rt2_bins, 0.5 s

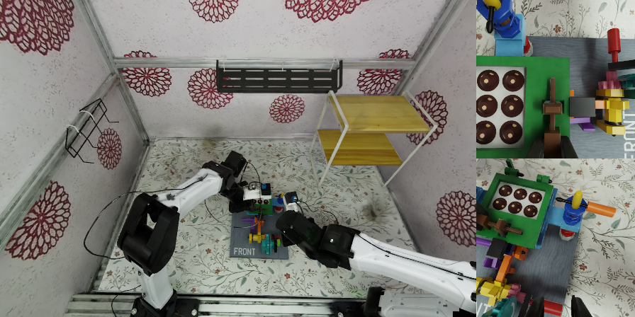R 233 -73 151, 66 15 -73, 23 -97 1, 25. L 302 43 121, -3 -53 -85, -100 2 2, 10. Camera -74 76 833, 65 2 -76, 2 -100 -1

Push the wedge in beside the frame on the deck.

0 128 128 128 128 128 128 188 127 128 128 128 128 129 186
